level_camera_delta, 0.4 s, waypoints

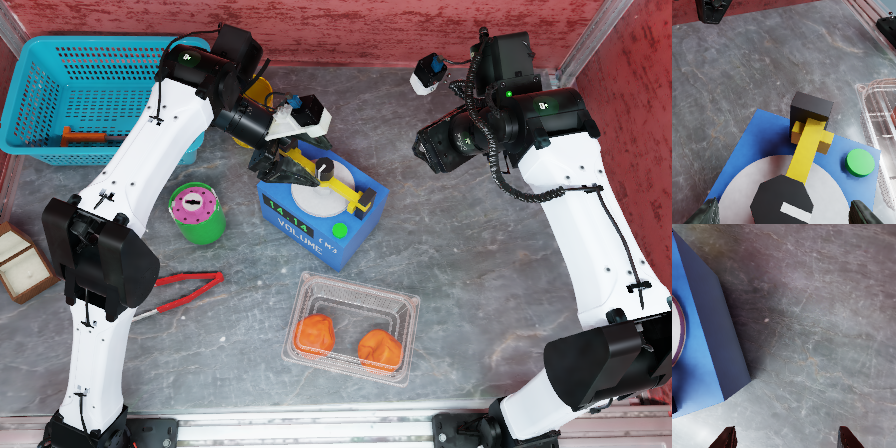R 180 618 403, -29 86 41, 82 -1 58, 43. L 8 639 374, 83 50 -23, -26 0 -97, 60. Camera 851, 5 92 39, 100 -6 0

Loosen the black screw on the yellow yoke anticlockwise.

R500500500500500500502 L508512499501504500501
